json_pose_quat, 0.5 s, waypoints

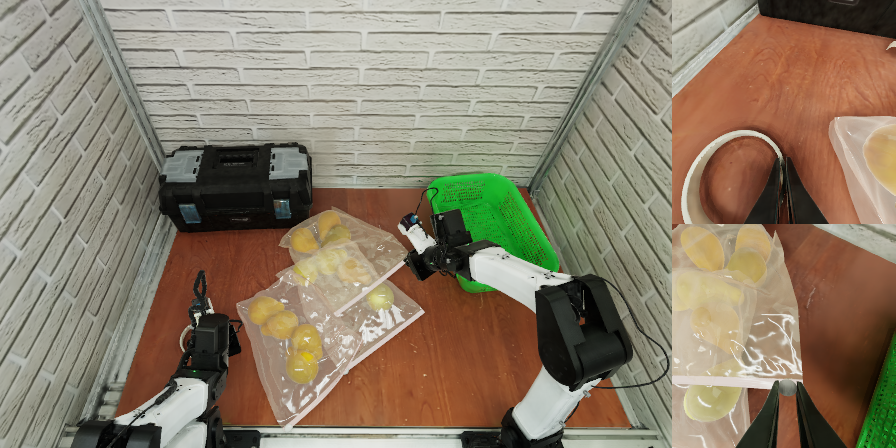R 408 -136 90, 48 37 -79, 59 -81 -2, 17. L 245 340 24, 71 28 -65, 37 -93 1, 5. Camera -126 51 887, 63 0 -77, 1 -100 0
{"right": {"position": [0.408, -0.136, 0.090], "rotation": [0.108, -0.900, -0.292, -0.304], "gripper": 0.017}, "left": {"position": [0.245, 0.340, 0.024], "rotation": [0.075, -0.891, -0.170, -0.414], "gripper": 0.005}}

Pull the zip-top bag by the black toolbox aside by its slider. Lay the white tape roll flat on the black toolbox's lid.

{"right": {"position": [0.407, -0.140, 0.088], "rotation": [0.097, -0.903, -0.293, -0.298], "gripper": 0.000}, "left": {"position": [0.244, 0.342, 0.022], "rotation": [0.080, -0.890, -0.173, -0.415], "gripper": 0.000}}
